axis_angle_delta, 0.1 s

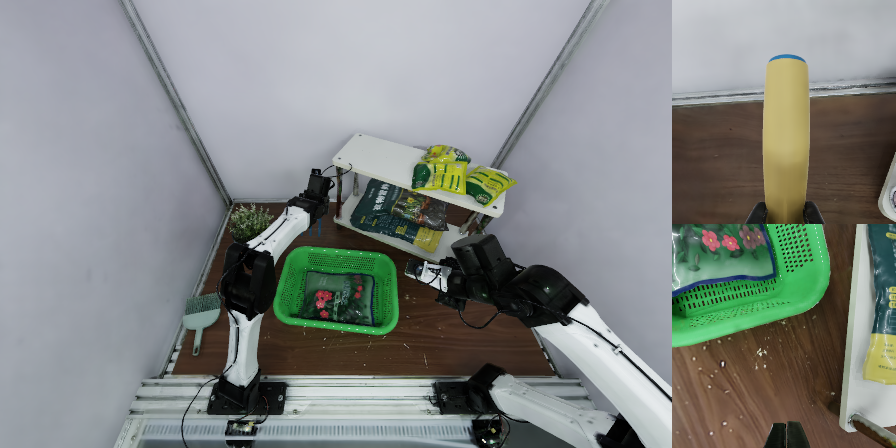R 222 -175 245, 50 25 -83, 84 -36 40, 0. L 577 150 185, 80 13 -59, 4 -99 -16, 19. Camera -49 62 792, 65 0 -76, 0 -100 -1

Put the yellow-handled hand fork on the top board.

right position: 0.0 0.0 0.0
left position: -0.6 -0.4 2.3; rotation: -0.19 -0.93 -0.31 3.0; gripper: 0.7
